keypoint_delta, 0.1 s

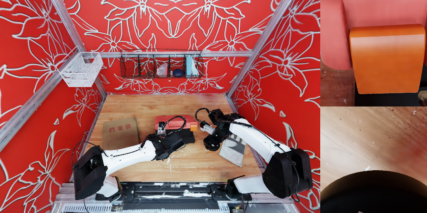R 310 692 293, -1 100 -3, 83 3 56, 91. L -4 663 313, -9 71 70, 100 8 5, 97. Camera 787, 0 76 65, 100 1 0

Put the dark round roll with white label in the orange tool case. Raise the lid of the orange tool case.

R497493505509501509490499499 L504493529512476518503493512
